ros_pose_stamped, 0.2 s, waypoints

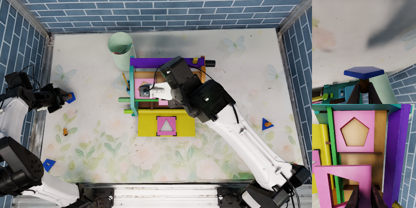R 382 -20 246, 46 23 -86, 88 0 48, 17. L 406 406 76, 37 -39 -84, 90 37 22, 13. Camera 154 18 868, 26 2 -97, -1 -100 -2
right_pose: {position: {x: 0.3820, y: -0.0199, z: 0.2456}, orientation: {x: 0.661, y: 0.701, z: 0.252, w: 0.093}}
right_gripper: {position: 0.0174}
left_pose: {position: {x: 0.4057, y: 0.4055, z: 0.0757}, orientation: {x: 0.559, y: 0.780, z: -0.056, w: 0.274}}
left_gripper: {position: 0.0134}

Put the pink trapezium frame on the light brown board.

right_pose: {position: {x: 0.4005, y: -0.0114, z: 0.2458}, orientation: {x: 0.659, y: 0.689, z: 0.284, w: 0.099}}
right_gripper: {position: 0.0000}
left_pose: {position: {x: 0.4053, y: 0.3978, z: 0.0650}, orientation: {x: 0.490, y: 0.813, z: -0.145, w: 0.279}}
left_gripper: {position: 0.0000}
